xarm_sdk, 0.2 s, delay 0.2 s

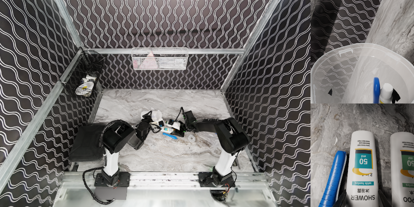R 314 -70 14, 16 66 -74, 97 -23 0, 37. L 388 75 97, 92 -35 -16, -29 -37 -88, 76. Camera -126 58 886, 63 0 -78, 0 -100 0
right.set_servo_cartesian([314.3, -70.3, 13.7, 179.7, -42.5, 77.0])
right.set_gripper_position(334)
left.set_servo_cartesian([388.5, 74.6, 96.9, -100.1, -26.5, -106.4])
left.set_gripper_position(694)

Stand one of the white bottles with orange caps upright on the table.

right.set_servo_cartesian([294.0, -110.8, 55.1, 183.9, -31.7, 78.5])
right.set_gripper_position(271)
left.set_servo_cartesian([388.5, 74.6, 97.1, -100.1, -26.5, -106.3])
left.set_gripper_position(633)
